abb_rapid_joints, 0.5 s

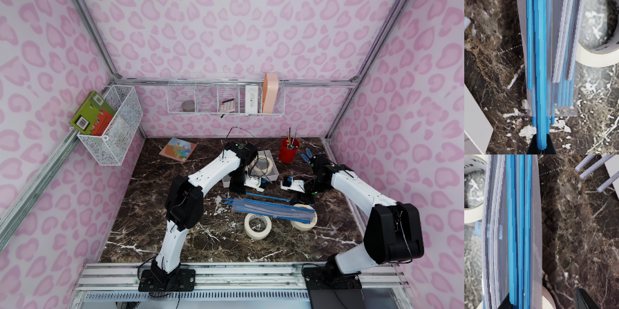R joints 6 89 61 -54 -29 -72, 287 -196 113, 8 49 -87, 98 -17 0, 45. L joints -39 123 113 -82 7 60, 303 30 128, -11 -8 -99, -98 16 9, 2. Camera -104 70 871, 64 -1 -77, -1 -100 0
T_ROB_R: MoveAbsJ [5.5,88.6,61.3,-53.7,-28.8,-72.4], vmax, fine, tool0;
T_ROB_R: g_MoveTo 44.9;
T_ROB_L: MoveAbsJ [-38.6,122.8,113.3,-81.9,7.3,60.0], vmax, fine, tool0;
T_ROB_L: g_MoveTo 1.8;

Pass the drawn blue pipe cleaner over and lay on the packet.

T_ROB_R: MoveAbsJ [5.5,88.4,61.1,-53.6,-28.7,-72.4], vmax, fine, tool0;
T_ROB_R: g_MoveTo 43.8;
T_ROB_L: MoveAbsJ [-39.1,124.9,115.0,-75.7,7.5,60.6], vmax, fine, tool0;
T_ROB_L: g_MoveTo 0.0;
